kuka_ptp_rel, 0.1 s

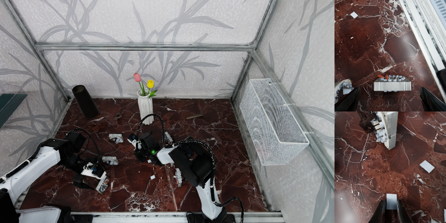R joints 43 117 58 16 -8 -9, 341 48 13, 42 61 -67, 82 -57 0, 19. L joints -9 74 48 -69 32 103, 159 186 101, -18 -51 -84, -94 34 0, 86. Camera -102 -110 867, 64 -1 -76, 0 -100 1

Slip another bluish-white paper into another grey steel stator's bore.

R: PTP_REL {A1 0.00, A2 0.00, A3 0.00, A4 -0.01, A5 -0.06, A6 0.00}
R: GRIP(14.7)
L: PTP_REL {A1 0.07, A2 0.27, A3 -0.56, A4 0.63, A5 -0.01, A6 0.05}
L: GRIP(87.7)
